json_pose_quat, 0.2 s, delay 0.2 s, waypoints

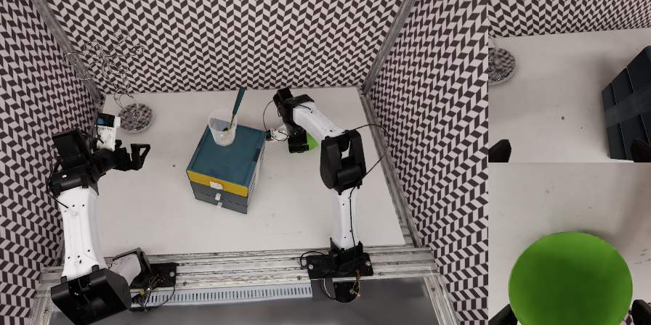R 440 -233 69, 19 -31 -93, 98 0 20, 94. L 311 298 263, 75 -40 -54, -34 -92 21, 94. Camera -165 7 971, 50 -3 -87, -5 -100 0
{"right": {"position": [0.440, -0.233, 0.069], "rotation": [0.181, 0.706, 0.683, -0.042], "gripper": 0.094}, "left": {"position": [0.311, 0.298, 0.263], "rotation": [0.173, 0.870, -0.105, 0.450], "gripper": 0.094}}

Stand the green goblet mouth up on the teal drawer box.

{"right": {"position": [0.439, -0.245, 0.041], "rotation": [0.176, 0.711, 0.678, -0.054]}, "left": {"rotation": [0.173, 0.869, -0.107, 0.451], "gripper": 0.095}}
